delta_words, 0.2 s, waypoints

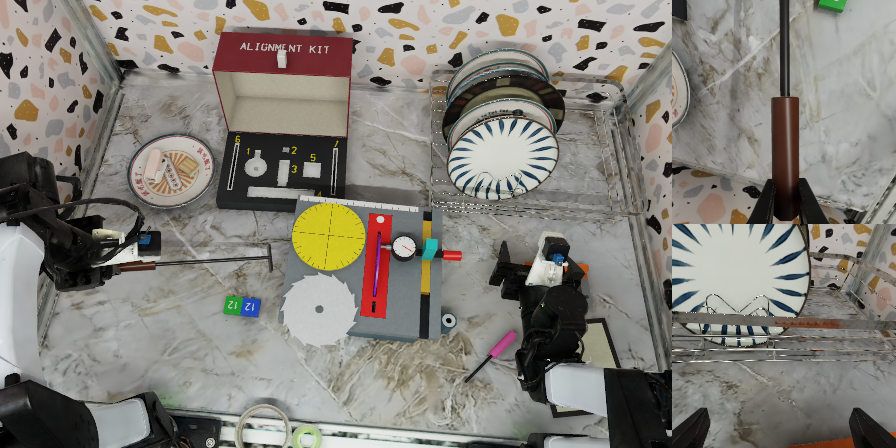R 360 799 330, 17 26 95, 99 -5 -16, 93. L -343 722 271, 12 98 14, 14 12 -98, 16. Camera 887, 1 90 43, 100 -1 0

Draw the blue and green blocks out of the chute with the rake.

R right 0 tipaway 0 L left 19 down 7 near 5 tipaway 8 ccw 26 tipright 4 close 16
